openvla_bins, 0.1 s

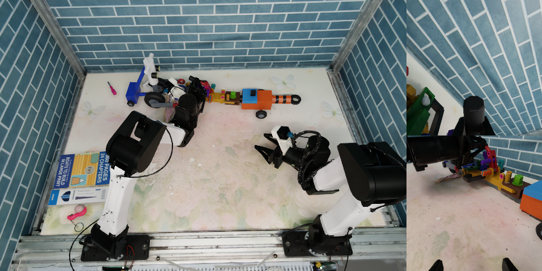R 204 22 861, -75 -41 51, 63 -67 39, 55. L -28 -201 937, 11 -85 51, 45 -42 -79, 16. Camera 833, -1 -51 -86

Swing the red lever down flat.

128 128 128 128 128 128 153 128 128 128 128 128 128 1
